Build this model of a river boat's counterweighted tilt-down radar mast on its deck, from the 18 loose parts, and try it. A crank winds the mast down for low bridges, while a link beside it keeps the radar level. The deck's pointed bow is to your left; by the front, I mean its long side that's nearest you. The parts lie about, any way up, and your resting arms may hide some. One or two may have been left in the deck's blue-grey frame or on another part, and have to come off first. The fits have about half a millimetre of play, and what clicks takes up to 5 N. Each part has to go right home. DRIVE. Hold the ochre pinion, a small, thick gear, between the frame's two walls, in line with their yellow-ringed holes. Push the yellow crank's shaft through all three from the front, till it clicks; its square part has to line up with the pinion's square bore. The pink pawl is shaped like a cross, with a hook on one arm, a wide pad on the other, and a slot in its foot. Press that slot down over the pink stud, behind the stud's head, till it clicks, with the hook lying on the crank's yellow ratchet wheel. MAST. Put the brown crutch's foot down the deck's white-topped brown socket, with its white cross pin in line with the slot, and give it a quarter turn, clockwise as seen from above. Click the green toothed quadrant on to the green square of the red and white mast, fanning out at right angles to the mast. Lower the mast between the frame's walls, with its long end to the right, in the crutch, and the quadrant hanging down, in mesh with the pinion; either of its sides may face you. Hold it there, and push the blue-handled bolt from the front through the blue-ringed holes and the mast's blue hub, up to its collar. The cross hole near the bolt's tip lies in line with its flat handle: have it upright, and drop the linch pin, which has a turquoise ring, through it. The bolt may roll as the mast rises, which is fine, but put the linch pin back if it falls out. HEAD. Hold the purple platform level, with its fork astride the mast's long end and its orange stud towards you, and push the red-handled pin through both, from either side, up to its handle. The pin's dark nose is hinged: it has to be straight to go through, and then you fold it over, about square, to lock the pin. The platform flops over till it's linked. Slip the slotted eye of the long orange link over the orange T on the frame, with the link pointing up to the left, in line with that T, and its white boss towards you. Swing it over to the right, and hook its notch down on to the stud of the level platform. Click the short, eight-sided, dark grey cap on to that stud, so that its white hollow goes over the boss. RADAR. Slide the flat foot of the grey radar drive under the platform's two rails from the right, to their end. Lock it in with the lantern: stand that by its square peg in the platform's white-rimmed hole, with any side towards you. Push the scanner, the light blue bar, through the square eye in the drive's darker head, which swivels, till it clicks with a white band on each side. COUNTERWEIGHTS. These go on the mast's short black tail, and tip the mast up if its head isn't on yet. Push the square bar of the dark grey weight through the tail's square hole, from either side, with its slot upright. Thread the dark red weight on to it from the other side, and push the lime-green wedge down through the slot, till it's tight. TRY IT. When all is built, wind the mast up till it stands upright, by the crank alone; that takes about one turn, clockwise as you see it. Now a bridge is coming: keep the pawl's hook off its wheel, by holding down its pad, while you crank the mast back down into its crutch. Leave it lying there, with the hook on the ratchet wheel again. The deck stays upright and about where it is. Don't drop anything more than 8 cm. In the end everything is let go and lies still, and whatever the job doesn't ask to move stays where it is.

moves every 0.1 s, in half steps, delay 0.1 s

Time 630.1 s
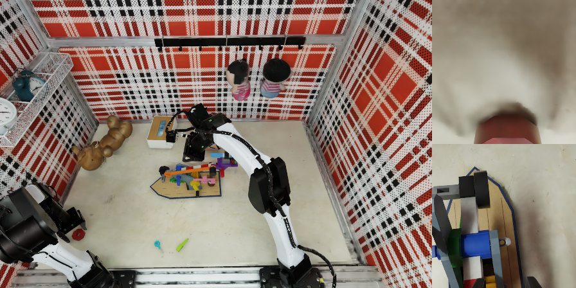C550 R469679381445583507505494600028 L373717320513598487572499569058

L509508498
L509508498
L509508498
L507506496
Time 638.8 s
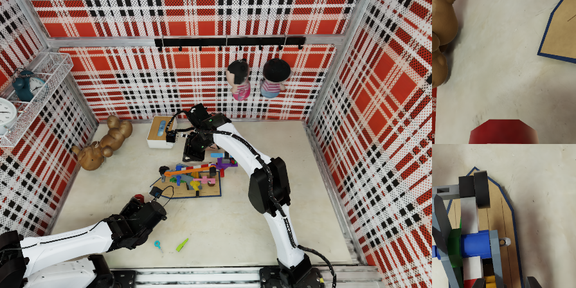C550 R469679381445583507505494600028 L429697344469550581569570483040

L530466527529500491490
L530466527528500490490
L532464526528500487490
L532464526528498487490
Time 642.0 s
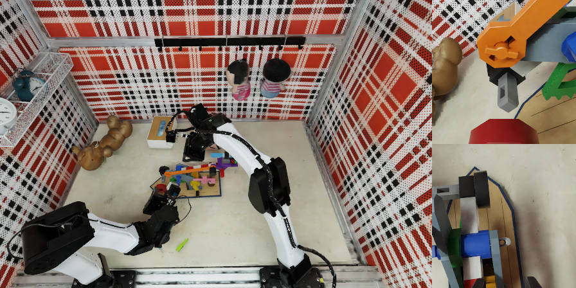C550 R469679381445583507505494600028 L450694355482520596579561502040

L502498527506500495490
L503498519
L507504512
L508508509
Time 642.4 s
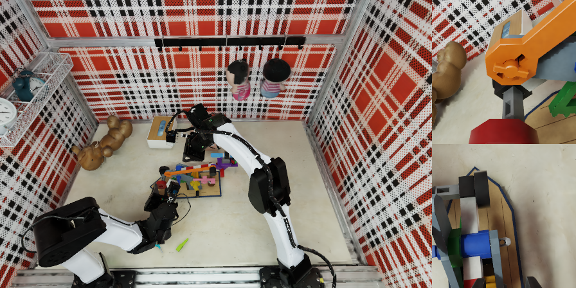C550 R469679381445583507505494600028 L449693357480517597580559506040

L506508508
L506510508
L506512508
L507510505
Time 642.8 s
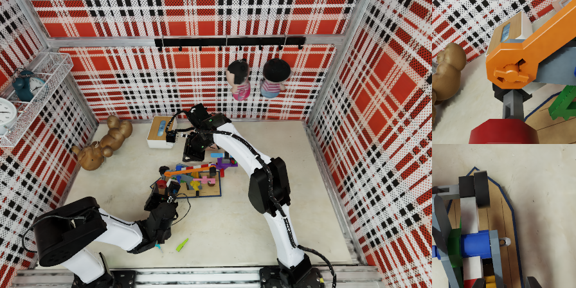C550 R469679381445583507505494600028 L449693357481517597581559506040

L505506503
L505500503
hold
hold
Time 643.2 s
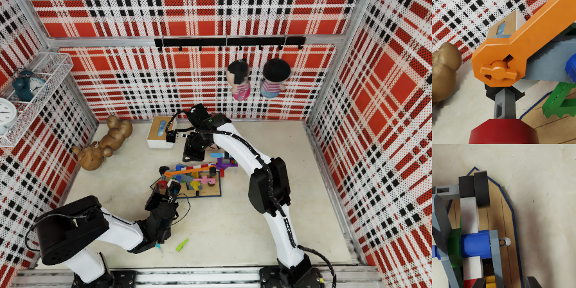C550 R469679381445583507505494600028 L450694358482518597581559504040

hold
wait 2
L497500500499498498490
L496502501496498495490
L496502501
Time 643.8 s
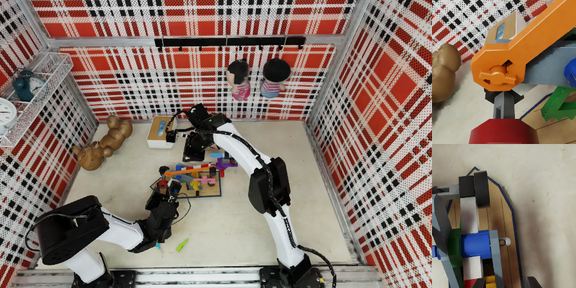C550 R469679381445583507505494600028 L450694358482518597581559504040

L497502503
hold
L500496503
L500496503
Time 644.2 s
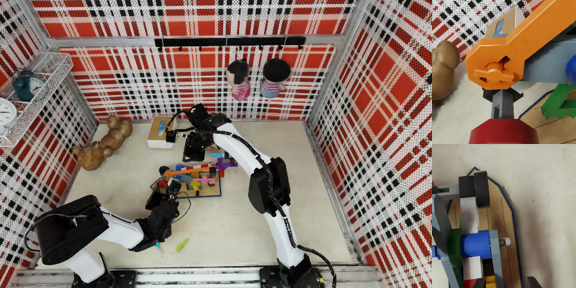C550 R469679381445583507505494600028 L450694359482520596581559503040

L500496503
L500496503
L500496503
L500496503
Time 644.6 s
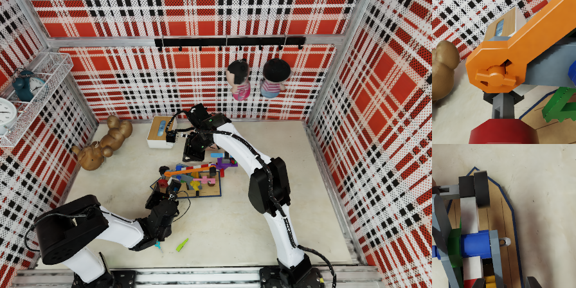C550 R469679381445583507505494600028 L449694359482520596581559503040

L501496504
L501496504
L501496504
L501498504
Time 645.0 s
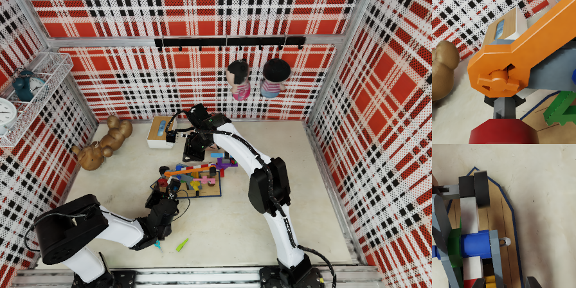C550 R469679381445583507505494600028 L449694360482520596581558503040

L501498504
L501498504
L501498504
hold
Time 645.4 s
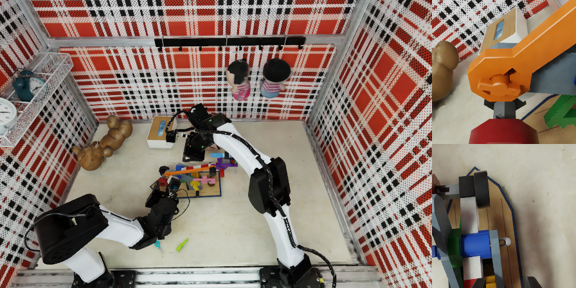C550 R469679381445583507505494600028 L449694361482520596582558503040

hold
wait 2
L500498503502504499490
L501498504
L501498504
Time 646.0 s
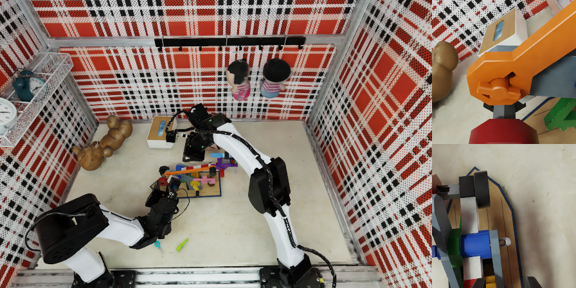C550 R469679381445583507505494600028 L449694361482520596582558503040

L500498503
L500498503
L500498503
L498498504
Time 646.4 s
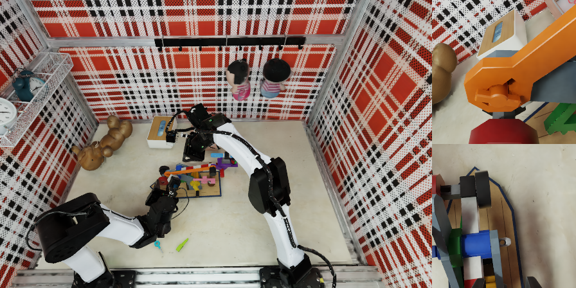C550 R469679381445583507505494600028 L449694362483520596582558502040

L499498506
L499498506
L499498506
L501498507
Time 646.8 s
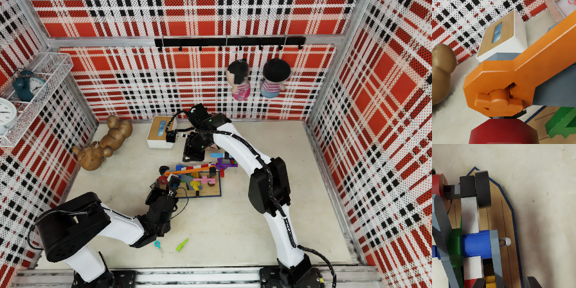C550 R469679381445583507505494600028 L449694363484520597582557502040

L501498507
L501498507
L501498507
L501498507
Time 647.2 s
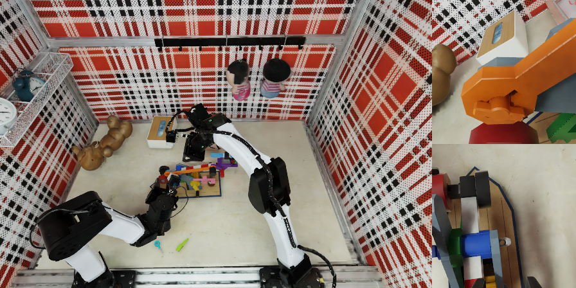C550 R469679381445583507505494600028 L449694364483520597582557502040

L501498507
L501498507
L502498509
L502498509
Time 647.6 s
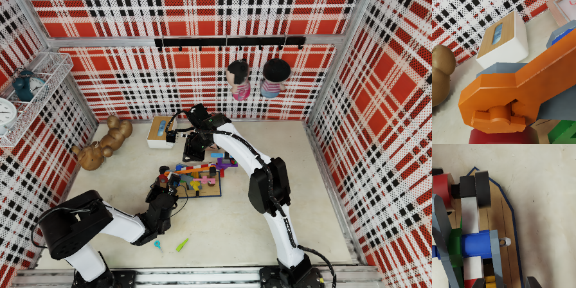C550 R469679381445583507505494600028 L449694365483520597582557502040

L502498509
L501498507
L501498507
L502498506
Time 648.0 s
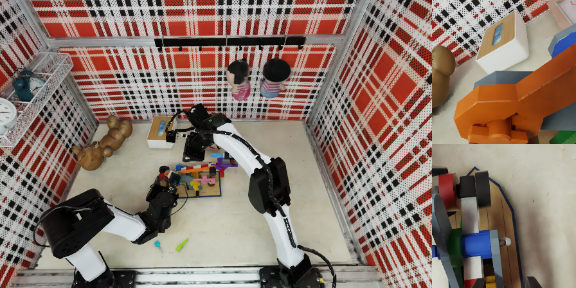C550 R469679381445583507505494600028 L449694366483520597582557502040

L501498507
L501498504
L501498504
L501498504
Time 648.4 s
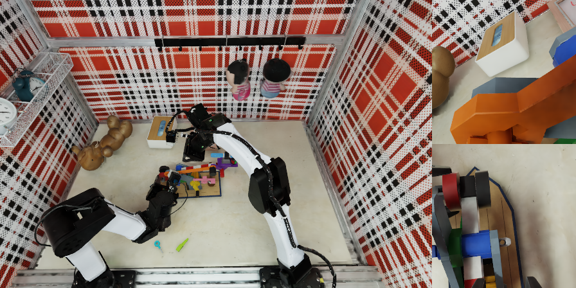C550 R469679381445583507505494600028 L449694367483520597582557502040

L501498504
L501498504
L501498504
L503498503
L503498503
L500500500
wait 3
L500500500500500500516
L500500500500500500516
L500500500500500500515
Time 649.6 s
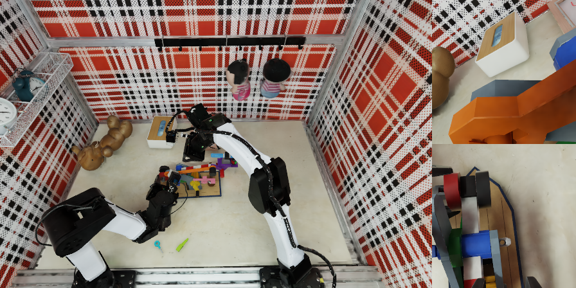C550 R469679381445583507505494600028 L449694367483519597582556503054

L500506497
L499508496
L499508496
L499508496
L499508496
L499508496
L499508496
L499508496
L499506496
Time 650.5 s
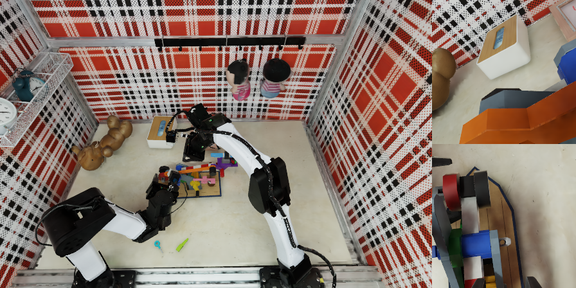C550 R469679381445583507505494600028 L449693368483519597583556503054

L497506497
L497504497
hold
hold
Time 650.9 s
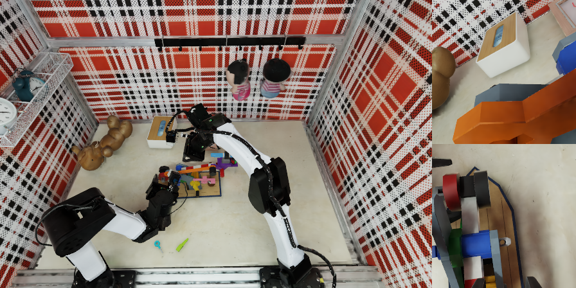C550 R469679381445583507505494600028 L449694367483520597582557503054

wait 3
L502498496
L504496492
L504496486
L504492483
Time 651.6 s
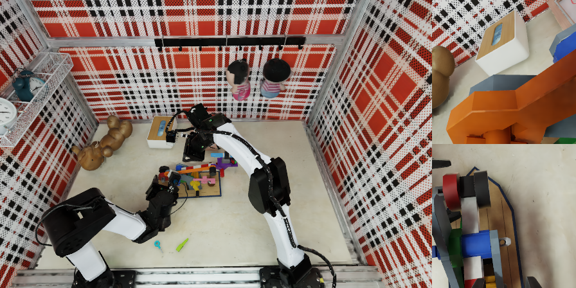C550 R469679381445583507505494600028 L449695367483521596581558502054

L502488483
L500484487503498495500
L498486491503496495500
L498488494503496495500
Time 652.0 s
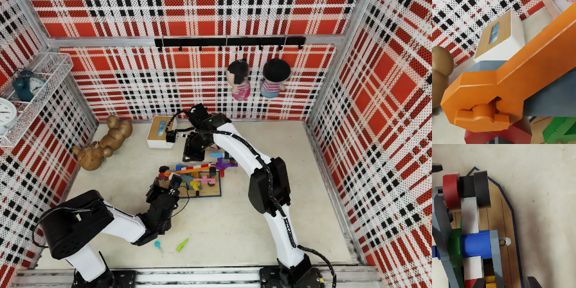C550 R469679381445583507505494600028 L450695364484521596580560500054

L497490497503496495500
L499488498505498493500
L499488498505498493500
L499488498505498493500
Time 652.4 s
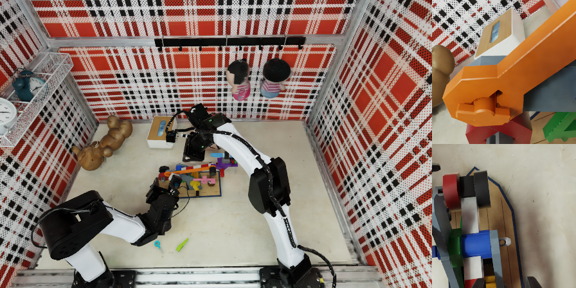C550 R469679381445583507505494600028 L449695364483521596580560500054

L500486500504498492500
L501488502505498493500
L501492502
hold
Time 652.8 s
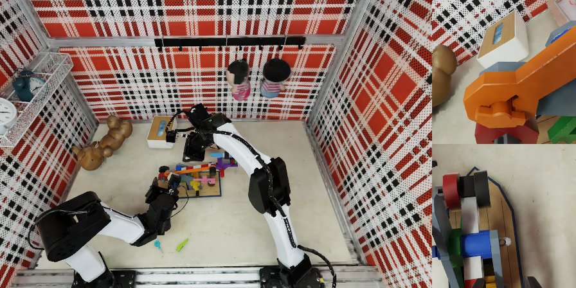C550 R469679381445583507505494600028 L449694364483520597582558502054

hold
hold
hold
hold
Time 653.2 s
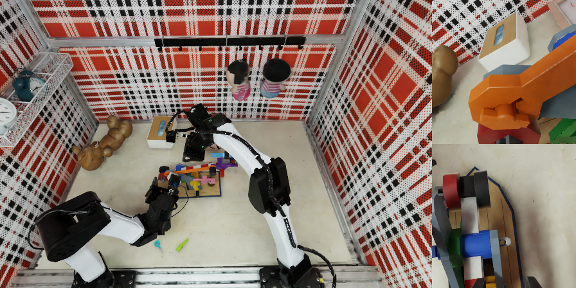C550 R469679381445583507505494600028 L449693364483519597582557503054

hold
hold
L502502493
L504498486
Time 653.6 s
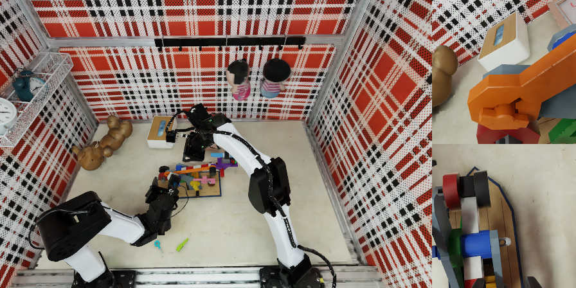C550 R469679381445583507505494600028 L449693364483519597582557503054

L505496478
L501496473
L496494470
L493494470
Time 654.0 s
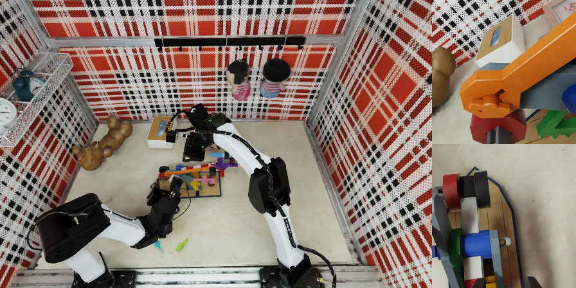C550 R469679381445583507505494600028 L452692360485519597582556502054

L490496469495498504500
L490498469494498505500
L490498469494500505500
L490502469492502506500
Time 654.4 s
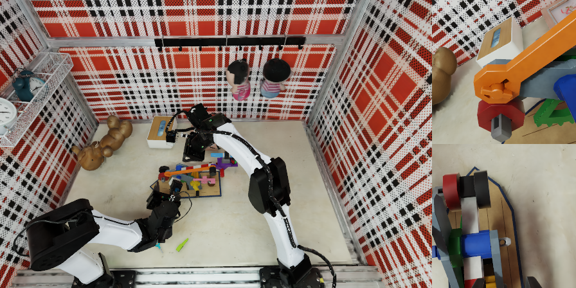C550 R469679381445583507505494600028 L453691357485519597583556502054

L490504469492504509500
L487504469491504510500
L489504468491504510477
L487504469489504509477
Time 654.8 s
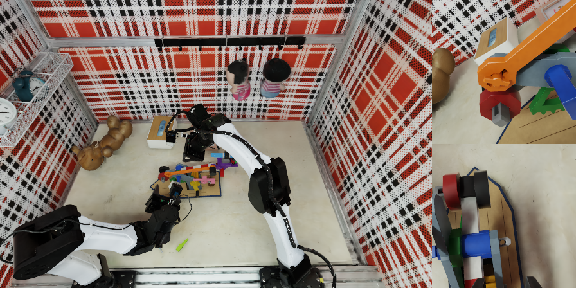C550 R469679381445583507505494600028 L453689353488521597583556498050

L487508469489506509487
L486510467488506510500
L486510467488508510500
L488512466488508510500
